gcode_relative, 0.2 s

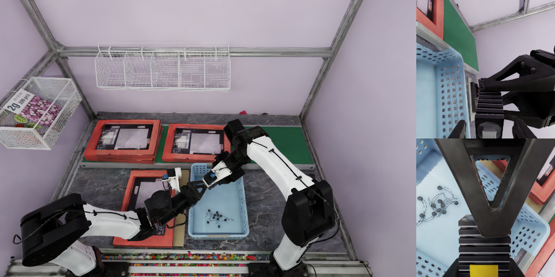R 277 -100 171, -8 46 -89, 76 61 25, 36. L 246 -52 171, 65 -76 -10, -13 -24 96, 45. Camera -108 -61 873, 63 0 -78, 0 -100 1

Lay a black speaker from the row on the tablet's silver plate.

T1 G91 G1 X0.0 Y0.0 Z0.0 A0.0 B0.0 C0.0 S25.5
T2 G91 G1 X0.0 Y0.0 Z0.0 A0.1 B0.0 C0.2 S14.1
